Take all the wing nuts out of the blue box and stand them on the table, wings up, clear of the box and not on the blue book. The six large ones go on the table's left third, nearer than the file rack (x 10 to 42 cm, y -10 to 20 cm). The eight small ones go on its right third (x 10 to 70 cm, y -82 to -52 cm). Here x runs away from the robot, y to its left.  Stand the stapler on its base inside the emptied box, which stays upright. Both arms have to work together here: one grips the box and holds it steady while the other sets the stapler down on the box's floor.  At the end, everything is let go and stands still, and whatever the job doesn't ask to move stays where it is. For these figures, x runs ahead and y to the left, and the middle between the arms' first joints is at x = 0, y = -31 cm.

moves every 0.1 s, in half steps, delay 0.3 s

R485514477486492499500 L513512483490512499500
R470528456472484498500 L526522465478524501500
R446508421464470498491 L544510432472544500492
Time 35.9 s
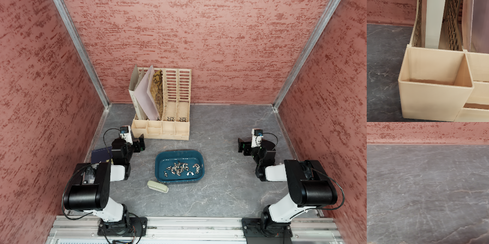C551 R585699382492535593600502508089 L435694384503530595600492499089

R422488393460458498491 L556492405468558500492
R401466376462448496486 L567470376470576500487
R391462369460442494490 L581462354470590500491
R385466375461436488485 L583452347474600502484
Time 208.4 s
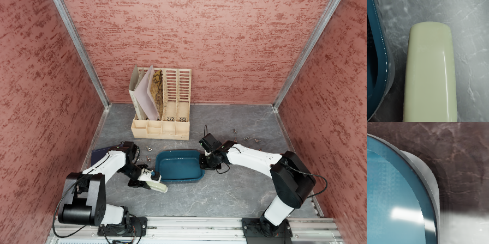C551 R523711347471594517596528504007 L462710323550585485475498403029

L498480492494496502500
L497460480488494501500
L516428505492484502500
L534408530494472502500
L578426573498462500500
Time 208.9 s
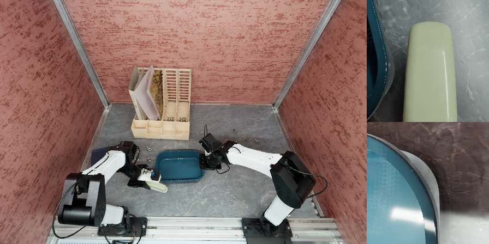C551 R523711347471594517596528504007 L461708323550585485474498403029

L616454601498454498500
L638482610496452496500
L643496622498452494500
L624520613504460494500
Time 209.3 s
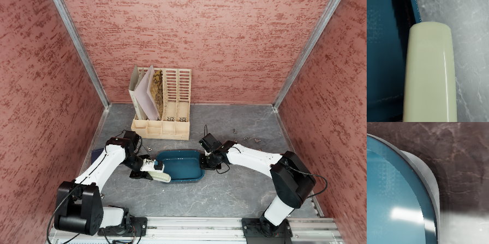C551 R523711347471594517596528504007 L468695330551586493483501401029

L608542602512470493500
L568570570510482493500
L541586546510490495500
L520594527508494496500
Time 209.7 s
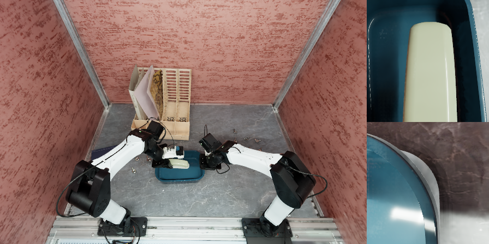C551 R523711347471594517596528504007 L488695343552586497498498400029

L513596515506496498500
L511580515506496498500
L511564513506496496500
L513548513506498496500
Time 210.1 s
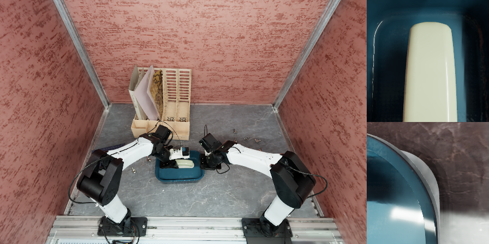C551 R523711347471594517596528504007 L492707347552586499502498400029

L511540513506498496500
L510536509504498498500
L508536502
L508530502
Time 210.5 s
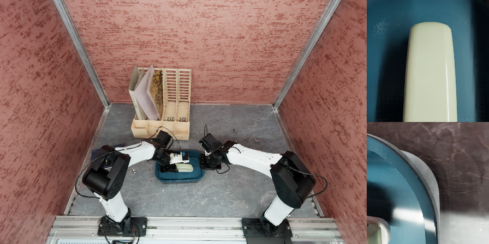C551 R523711347471594517596528504007 L492715346551586499503498400029

L508524502
L508520504
L508518504
L508518504
